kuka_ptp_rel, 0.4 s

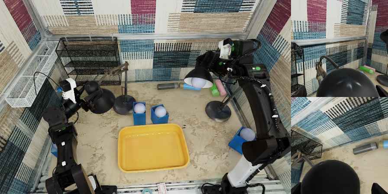R joints 7 96 120 -52 -20 31, 452 -197 411, 78 42 -46, 8 -80 -59, 80. L joints 28 64 41 54 65 -31, 318 296 384, 74 -64 20, -66 -75 3, 80. Camera -163 71 886, 65 0 -76, 1 -100 0

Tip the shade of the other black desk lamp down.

R: PTP_REL {A1 -0.05, A2 -0.36, A3 -0.63, A4 0.21, A5 0.02, A6 -0.14}
R: GRIP(80.0)
L: PTP_REL {A1 5.68, A2 1.13, A3 -2.50, A4 13.14, A5 5.15, A6 -9.71}
L: GRIP(80.3)
